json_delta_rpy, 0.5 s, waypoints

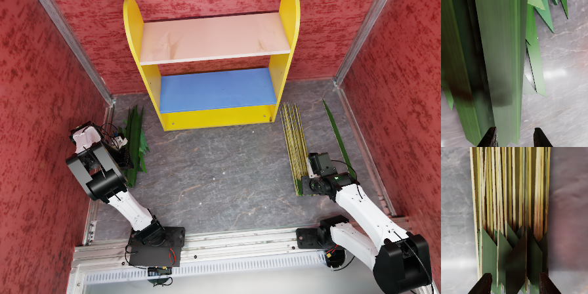R 190 -266 46, 34 1 -94, 3 -100 0, 37. L 258 449 58, -1 -29 -96, 9 -95 29, 30. Camera -150 47 968, 48 3 -88, 1 -100 -2

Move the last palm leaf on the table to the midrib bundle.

{"right": {"position": {"x": 5.0, "y": -21.7, "z": 19.3}, "rotation": {"roll": 0.3, "pitch": 0.2, "yaw": 0.5}, "grip": 0.44}, "left": {"position": {"x": -1.4, "y": -0.1, "z": 45.0}, "rotation": {"roll": 0.3, "pitch": 0.7, "yaw": 0.0}}}
